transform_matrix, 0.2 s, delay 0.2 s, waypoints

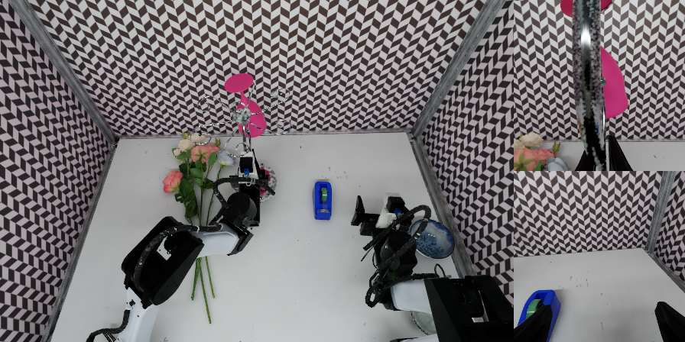R 374 -313 146, 99 -11 -10, -11 -99 0, 93. L 494 31 218, 98 -1 22, -1 -100 1, 10. Camera 2 -15 868, 55 3 -83, 0 -100 -4
right matrix: 0.098 -0.106 0.989 0.374 -0.011 -0.994 -0.106 -0.313 0.995 -0.001 -0.099 0.146; gripper: 0.093
left matrix: -0.215 -0.012 0.977 0.494 0.009 -1.000 -0.011 0.031 0.977 0.007 0.215 0.218; gripper: 0.010

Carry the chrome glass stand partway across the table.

right matrix: 0.098 -0.106 0.990 0.374 -0.011 -0.994 -0.106 -0.313 0.995 -0.001 -0.098 0.146
left matrix: -0.170 -0.008 0.985 0.494 -0.036 -0.999 -0.015 0.028 0.985 -0.038 0.169 0.174; gripper: 0.000
